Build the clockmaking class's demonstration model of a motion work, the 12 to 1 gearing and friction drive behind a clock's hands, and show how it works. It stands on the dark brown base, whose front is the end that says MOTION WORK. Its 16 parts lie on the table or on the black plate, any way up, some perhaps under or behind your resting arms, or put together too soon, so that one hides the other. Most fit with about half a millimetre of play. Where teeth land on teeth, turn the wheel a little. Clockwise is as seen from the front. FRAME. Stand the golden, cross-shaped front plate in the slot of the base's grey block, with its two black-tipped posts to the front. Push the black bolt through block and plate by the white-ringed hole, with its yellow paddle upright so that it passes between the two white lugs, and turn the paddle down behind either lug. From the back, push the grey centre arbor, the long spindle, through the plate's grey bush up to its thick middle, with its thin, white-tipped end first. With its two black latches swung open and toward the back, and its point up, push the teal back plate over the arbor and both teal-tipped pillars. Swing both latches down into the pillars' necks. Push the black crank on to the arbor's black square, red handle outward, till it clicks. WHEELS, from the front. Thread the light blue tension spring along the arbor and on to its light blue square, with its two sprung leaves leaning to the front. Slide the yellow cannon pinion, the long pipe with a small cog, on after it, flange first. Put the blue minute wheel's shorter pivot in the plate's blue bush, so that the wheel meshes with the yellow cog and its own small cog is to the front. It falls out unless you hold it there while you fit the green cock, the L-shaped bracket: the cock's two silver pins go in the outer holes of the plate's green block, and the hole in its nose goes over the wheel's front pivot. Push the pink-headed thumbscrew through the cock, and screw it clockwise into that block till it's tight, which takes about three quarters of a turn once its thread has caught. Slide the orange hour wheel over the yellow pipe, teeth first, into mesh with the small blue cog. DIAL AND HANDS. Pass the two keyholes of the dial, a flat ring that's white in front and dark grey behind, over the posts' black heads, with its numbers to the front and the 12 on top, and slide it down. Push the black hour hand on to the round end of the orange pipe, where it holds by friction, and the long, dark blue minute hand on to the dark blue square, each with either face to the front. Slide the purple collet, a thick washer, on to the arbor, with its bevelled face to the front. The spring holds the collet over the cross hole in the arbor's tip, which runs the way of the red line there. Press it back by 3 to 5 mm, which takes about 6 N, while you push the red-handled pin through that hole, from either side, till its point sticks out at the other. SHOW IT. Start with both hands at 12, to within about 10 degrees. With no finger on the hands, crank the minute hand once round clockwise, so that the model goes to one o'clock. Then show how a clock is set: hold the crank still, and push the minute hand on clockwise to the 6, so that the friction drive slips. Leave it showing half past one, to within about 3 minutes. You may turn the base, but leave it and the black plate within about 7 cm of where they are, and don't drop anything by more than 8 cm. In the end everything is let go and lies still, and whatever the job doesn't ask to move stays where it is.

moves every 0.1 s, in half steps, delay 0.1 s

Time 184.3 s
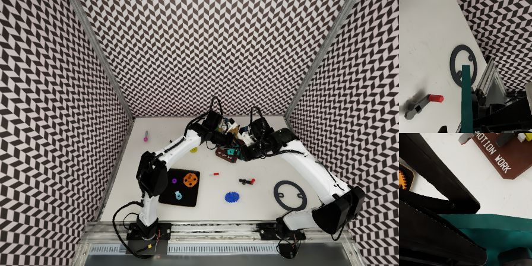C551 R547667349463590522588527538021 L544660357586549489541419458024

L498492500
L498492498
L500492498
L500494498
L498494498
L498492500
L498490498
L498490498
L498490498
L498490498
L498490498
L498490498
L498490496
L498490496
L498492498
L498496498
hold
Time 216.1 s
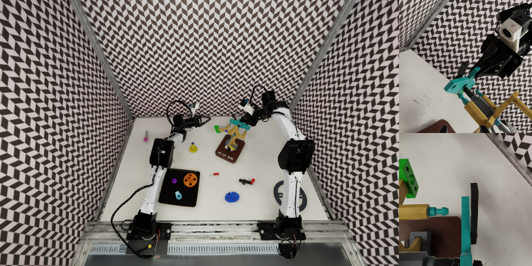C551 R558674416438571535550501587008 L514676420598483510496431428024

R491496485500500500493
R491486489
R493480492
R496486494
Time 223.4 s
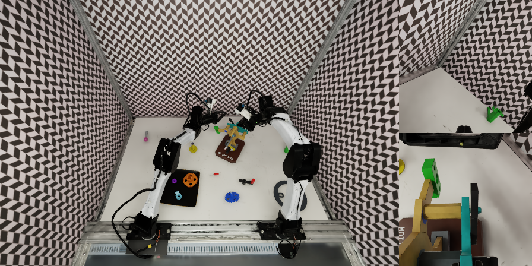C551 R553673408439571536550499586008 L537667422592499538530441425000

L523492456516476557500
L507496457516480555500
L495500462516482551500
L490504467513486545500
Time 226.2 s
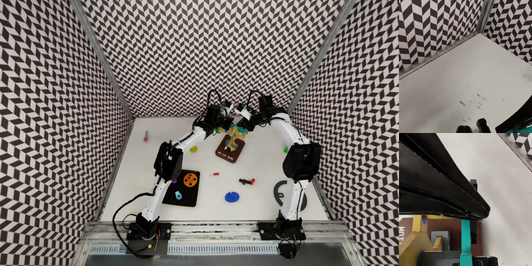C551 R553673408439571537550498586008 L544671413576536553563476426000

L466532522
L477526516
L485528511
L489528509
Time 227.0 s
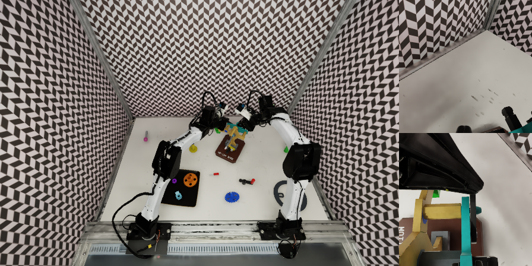C551 R553673408439571537550498586008 L539675416577535554563477426000

L488536505496500500500
L490530503
L490526505
L492524505
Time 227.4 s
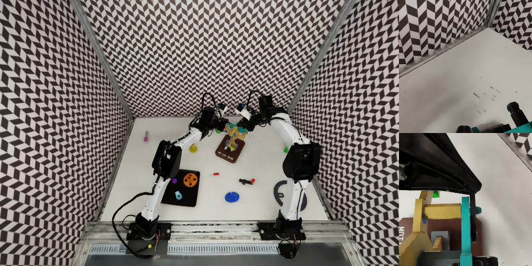C551 R553673408439571537550498586008 L539677416576536554563477426000

L492524505
L490524505
L492522505
L492522503
L494514502
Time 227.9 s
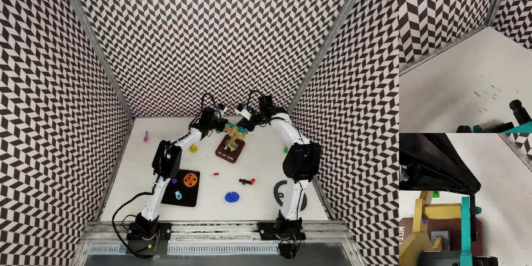C551 R553673408439571537550498586008 L538679417577536553563476426000

L496508500
L498508500
L498508498
L498508498
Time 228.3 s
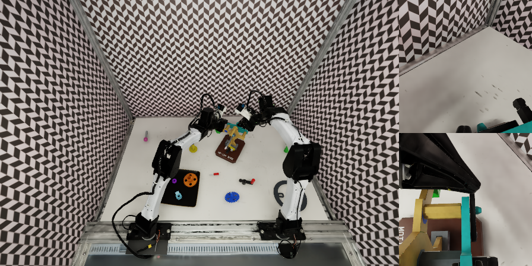C551 R553673408439571537550498586008 L538679417577535553563476426000

L498508498
L498508498
L498508500
L498508498
L498508498
L498508498
L498506498
R500502500500500500517 L498508500
R500502502500500500517 L498506500
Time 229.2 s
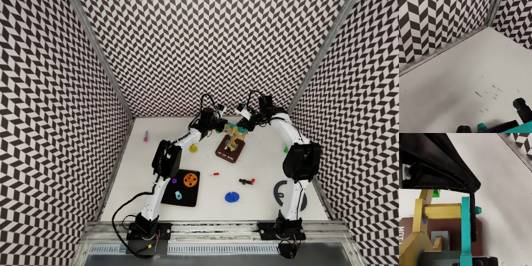C551 R553673408439571537550498586010 L538679417577535553562476426000

R500500502500500500514 L500506500
hold
hold
hold
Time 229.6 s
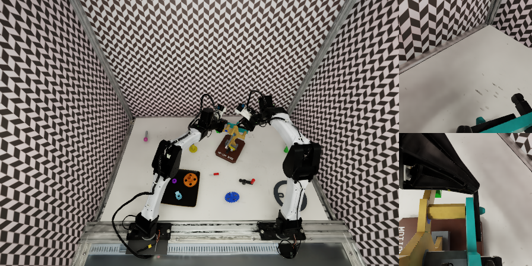C551 R553673408439571536550498587023 L537680417577536553563476426000

R510490495 L487478489502500500500
R518482493 L478462479504502498500
R519480491 L476458478
R523468486 L483456483
R529456486 L495454488506502496500
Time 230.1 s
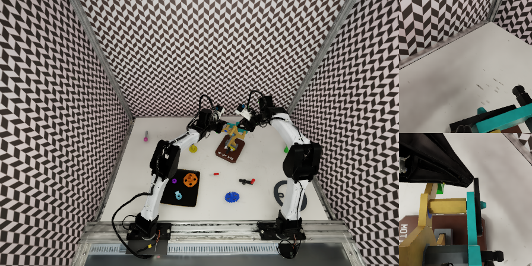C551 R554674406439571534550501587023 L535680415576538553563475427000

R527454488 L497454490508502495500
R525448490508502501500 L497454490508502495500
R521446490508502501500 L497454490508502495500
R521444490510502501500 L499454492508502495500
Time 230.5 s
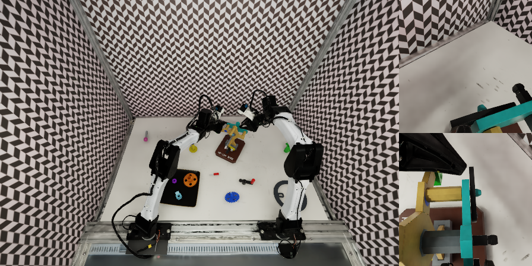C551 R557673406439572534551502586023 L534680415576538553563475427000

R521440490510504501500 L500454494508502495500
R522440492510504501500 L502454498508502495500
R520440493510504503500 L502458498510502495500
R520442493510504503500 L502464500508502495500
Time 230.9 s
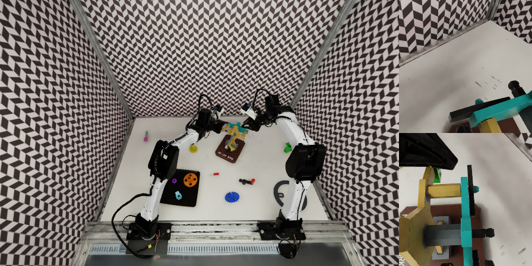C551 R560671405440572535552502585023 L534679414576538553563475427000

R515446491510502503500 L504474502508502495500
R511450491510502501500 L504486504506502498500
R507454491510500501500 L504492504
R506456494508500499500 L502492506
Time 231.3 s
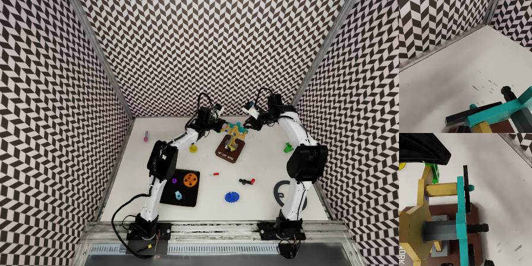C551 R561669405439571536553502585023 L534676414577536553562475426000

R506458494508500499500 L502492506
R506458494508500499500 L502494504
R506466496508502499500 L502496504
R506474496506502500500 L500498504
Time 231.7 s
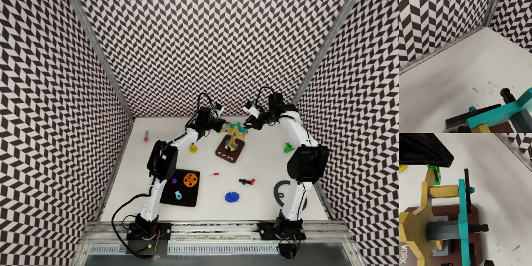C551 R561666404439570537553501585023 L534675414577535553562476425000

R502488500
hold
R500508504
R500508502
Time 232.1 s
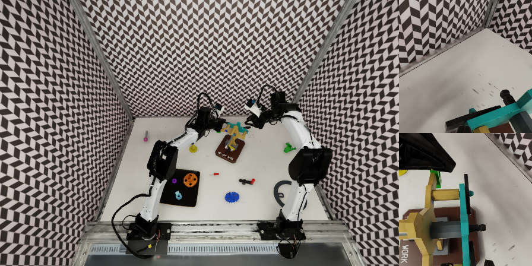C551 R562663404439569539553499585023 L534674414577534553562477425000

R500508502 L500504502
R500508502 L500506502
R500508502 L500506500
R500508502 L500508500
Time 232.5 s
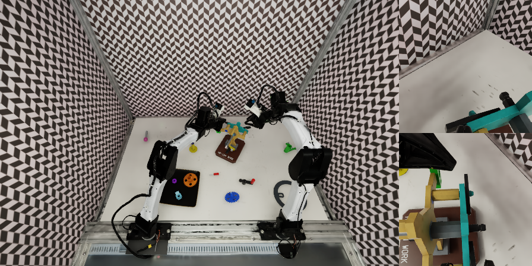C551 R562663404439569539553499585023 L534674414577534553562477425000

R500508502 L500510500
R500506502 L500510500
R500506502 L500510500
R497514508500502500477 L500510500
R493518515500502502477 L500508500
R493524517498504502492 L500508500
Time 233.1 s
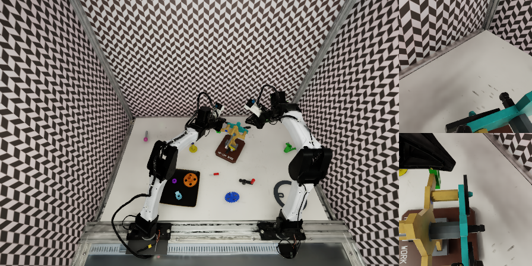C551 R562663405439568540553498585000 L534674414577534553562477425000

R493528515 L500508500
R493534515496504502500 L500508500
R489538515494504500500 L500508500
R487538515494504500500 L500508500
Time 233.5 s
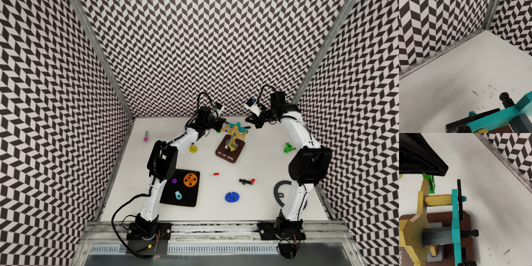C551 R562663406439567542555497584000 L534674414577534553562477425000

R487534513494502500500 L500508500
R489528509 L500508500
R490526505 L500506500
R492524503
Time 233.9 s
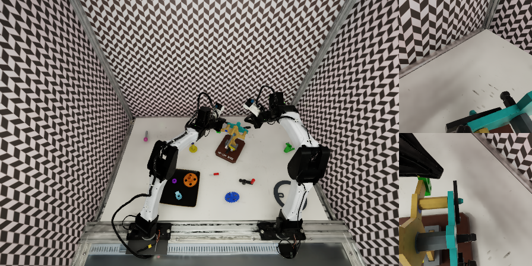C551 R561665408439567543556498583000 L534674414577534553562477425000

R492522501
R492522501
R492522501
R496518500
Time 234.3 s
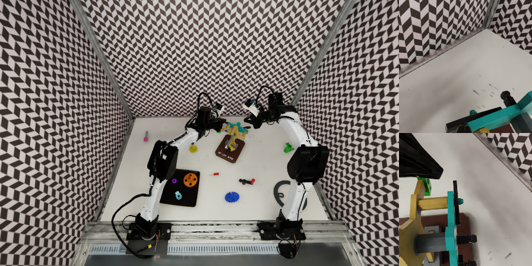C551 R561666408439567542556498583000 L534674414577534553562477425000

R500510500
hold
hold
hold
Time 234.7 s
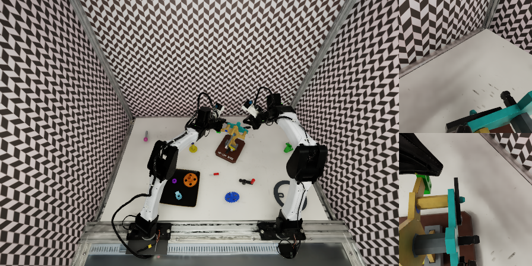C551 R560668408439568541556499583000 L534674414577534553562477425000

R512504493
R523510488
R533514484
R537502481506500500500
R541490481512500501500
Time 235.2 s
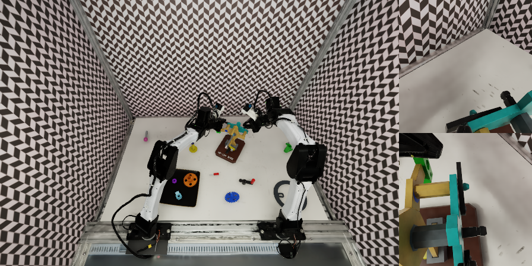C551 R562676406440571537557504582000 L534674414577534553562477425000

R537482479514498501500
R531478482516496501500
R523478486516494503500
R515478489514494503500
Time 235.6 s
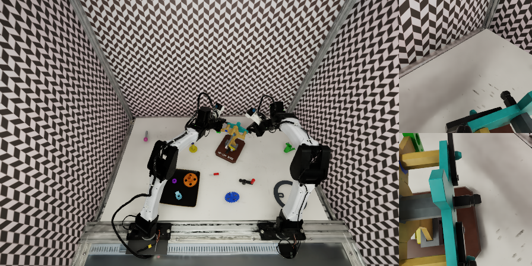C551 R567679403441571539558503582000 L534674414577534553562477425000

R513484489512496503500
R513490489508496501500
R513496487506498500500
R515500487
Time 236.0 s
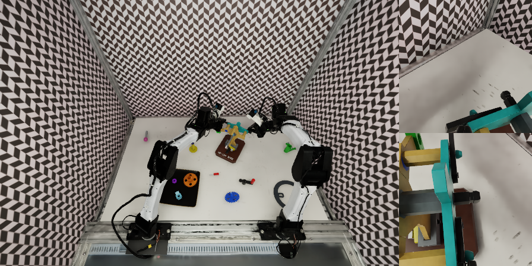C551 R568679403439568541556501583000 L534674414577534553562477425000

R515502485
R517506483
R519512481494500496500
R517512483492502497500
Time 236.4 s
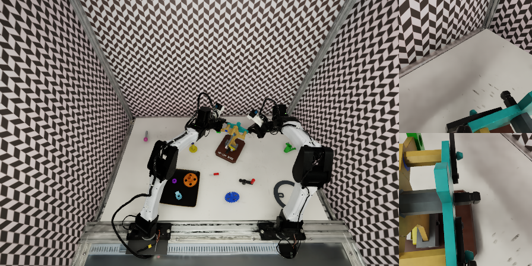C551 R568679403439567542556498583000 L534674414577534553562477425000

R517512483492502497500
R517512483492502497500
R517512483492502497500
R517512483492502497500
R517512483492502497500
R515512483492502497500
R511510485494502496500
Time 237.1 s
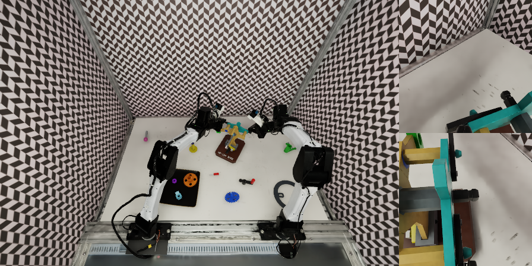C551 R570679403439567542556499583000 L534674414577534553562477425000

R505508488494500496500
R501508490
R500506494
R498504494
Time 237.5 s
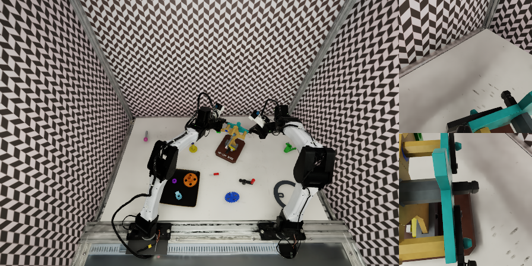C551 R570679402439568542556499583000 L534674414577534553562477425000

R498504496
R498504496
R500504498
hold
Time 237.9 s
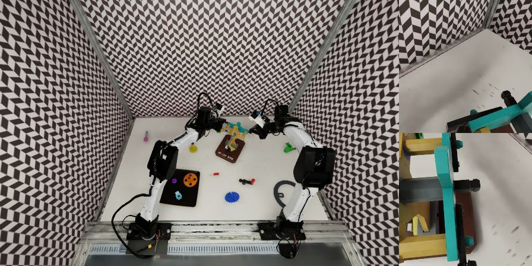C551 R571680401440568541556499583000 L534674414577534553562477425000

hold
hold
hold
hold
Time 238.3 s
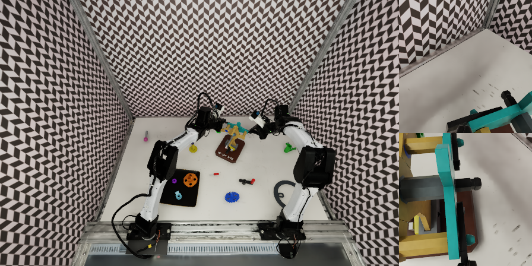C551 R571680401440569541556500583000 L534675414577534553562477425000

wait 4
R508474495504500502500 L472470476505506512540
R517448489506498502500 L447442454510512523540
R515450489506498502500 L431422437512516529539
R510450497510498501500 L433388431520520525515
R501446512518498503500 L443384426522522523508
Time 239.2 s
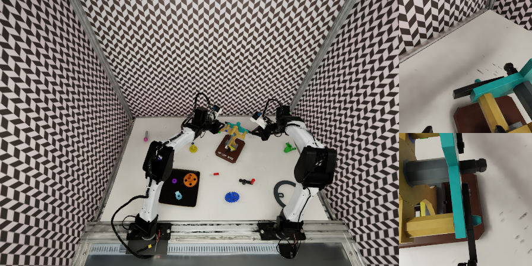C551 R573681396441573535557507582000 L525671409574544550562484423053

R493440521524496504500 L466424440515518517500
R494436526526496504500 L471472430505520518500
R494434528528496504500 L470506420495522518500
R494438526526496504500 L463514408491526519500
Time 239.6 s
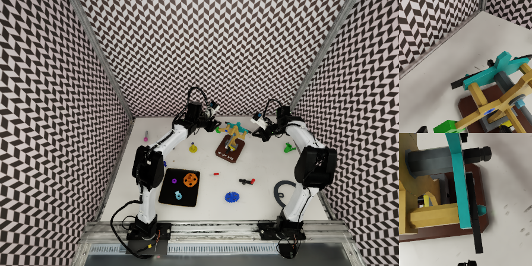C551 R574680396442573535557506582000 L519666400574549546556492418053

R493450521522496504500 L470508410491526513500
R493460515518496505500 L480508413490524507500
R495474508512498505500 L488520415488524503500
R496488504506498504500 L496510438492518501500
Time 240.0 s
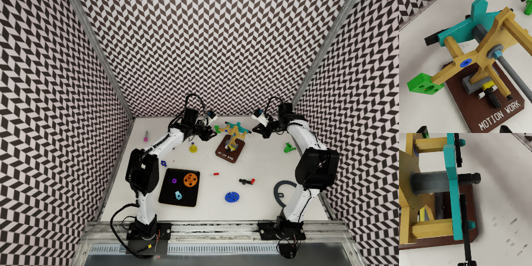C551 R573674399440568541556499583000 L514674388574558534549488414053

L500512440490518497500
R500506498 L504512438490518495500
R502508498 L505522427488520495500
R502508498 L508504445494518494500
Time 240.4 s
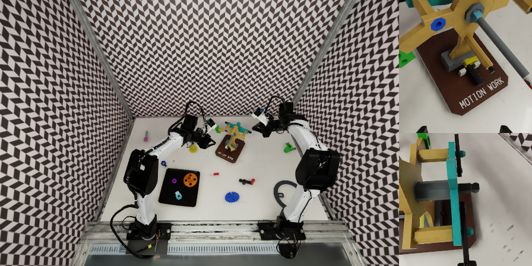C551 R572673399439567542555498583000 L513682381574562525545481413053

R502508498 L520500444497522492500
R502508498 L530500440501526490500
R500508498 L535518427499530490500
R500508498 L534502441503526490500
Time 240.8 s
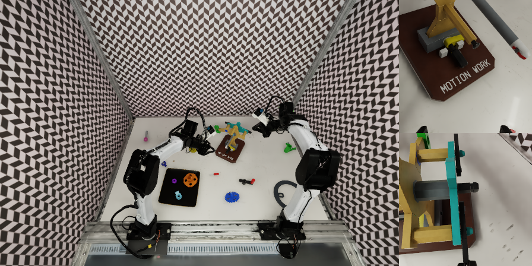C551 R573673399439567542555498583000 L514691372575564513538473412053

R500508498 L546494449511528487500
R500508498 L557494452515532485500
R500508498 L564508441515536485500
R500508498 L572514437517540483500
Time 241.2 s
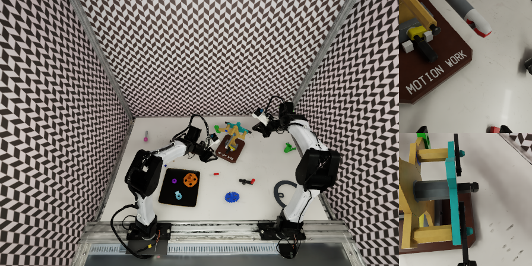C551 R573673399439567542555498583000 L519694365578562505527474407053

R500508498 L574522439519542483500
R500508498 L567520449519538485500
R500506500 L569514449521538482500
R500504500 L568512445523540480500
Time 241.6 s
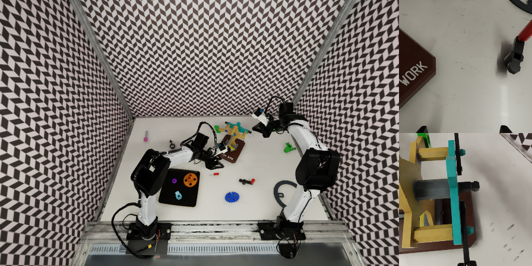C551 R573673399439567542555499583000 L527700358581559496511478403053

L562508447521536480500
L560512442521536480500
L554510444521534480500
L552508446519532481500
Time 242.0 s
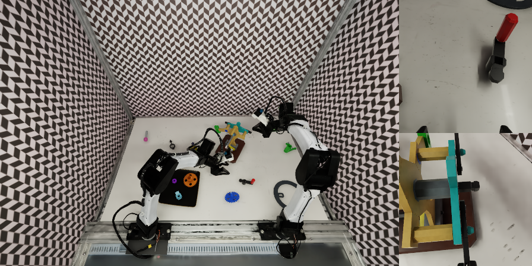C551 R573673399439567542555499583000 L536705349583555487493486401053

L545502455515528483500
L540500465513522485500
L536498471509518487500
L532498476507514489500
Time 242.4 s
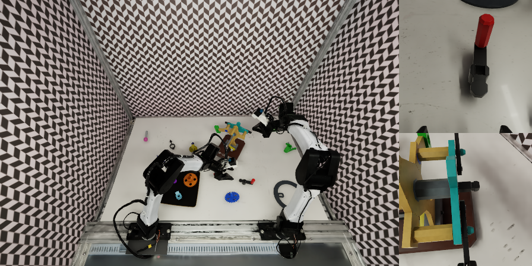C551 R573673399439567542555499583000 L541708345583552482484492402053

L530498476505512492500
L529494480505512492500
L527494482505510492500
L527494484505510492500
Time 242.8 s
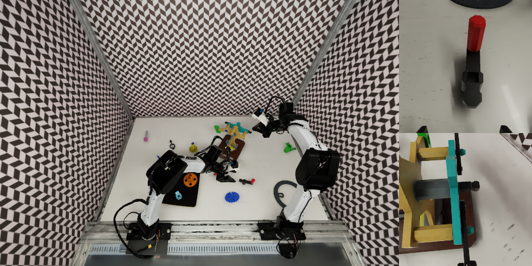C551 R573673399439567542555499583000 L544710343583551480481493402053

L529492484505510492500
L525490486505508492500
L521486488505508492500
L518482493505506492500
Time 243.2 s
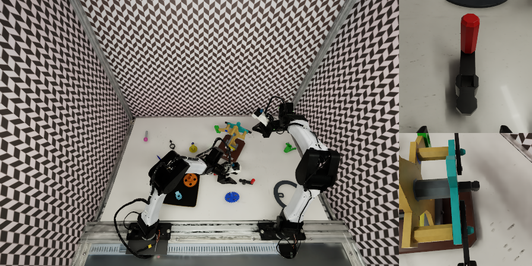C551 R573673399439567542555499583000 L546711341583551479479494402053

L516484495504506494500
L514486493504506494500
L514486493502506496500
L514486493502506496500
